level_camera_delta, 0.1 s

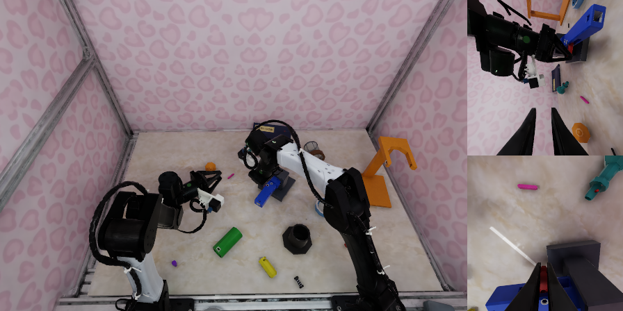R 93 799 527, -12 98 17, 68 -4 73, 10. L -59 727 497, 81 9 57, -2 99 -13, 24. Camera 871, 0 78 63, 100 0 0

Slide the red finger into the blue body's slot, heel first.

R503500498499499500490 L500500500500500500501
